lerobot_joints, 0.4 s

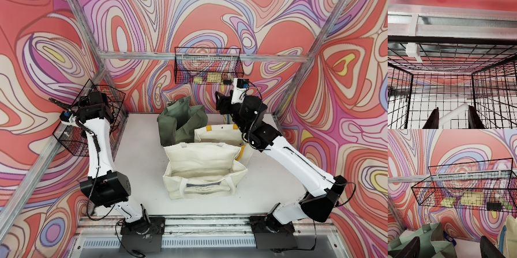R joints 39 87 92 -6 21 9, 407 -59 467, 96 30 0, 29 -94 -16, 67. L joints 18 96 111 -78 -42 -59, 305 526 329, 10 73 -68, 99 -6 9, 30. Camera -119 80 886, 63 -2 -78, -1 -100 1
{"right_j1.pos": 38.9, "right_j2.pos": 86.6, "right_j3.pos": 91.9, "right_j4.pos": -5.6, "right_j5.pos": 21.3, "right_j6.pos": 9.2, "right_grip.pos": 73, "left_j1.pos": 18.5, "left_j2.pos": 95.5, "left_j3.pos": 111.3, "left_j4.pos": -78.4, "left_j5.pos": -41.5, "left_j6.pos": -59.2, "left_grip.pos": 32}

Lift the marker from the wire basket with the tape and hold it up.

{"right_j1.pos": 39.2, "right_j2.pos": 84.8, "right_j3.pos": 90.7, "right_j4.pos": -5.4, "right_j5.pos": 21.1, "right_j6.pos": 9.2, "right_grip.pos": 74, "left_j1.pos": 19.7, "left_j2.pos": 95.5, "left_j3.pos": 104.9, "left_j4.pos": -76.7, "left_j5.pos": -43.2, "left_j6.pos": -58.8, "left_grip.pos": 32}
